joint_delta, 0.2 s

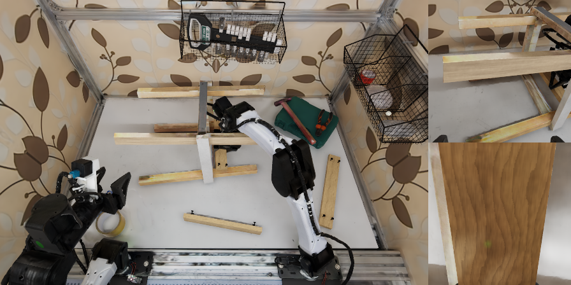R joints 32 134 119 -66 -10 31, 403 -20 71, 5 24 -97, 4 -97 -24, 44. L joints -9 18 51 -51 4 -3, 169 260 315, 93 -25 -28, -24 -97 7, 67. Camera -98 -1 873, 55 1 -83, 2 -100 0

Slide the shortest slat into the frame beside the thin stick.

R505509502505502502456 L500500500500500500501
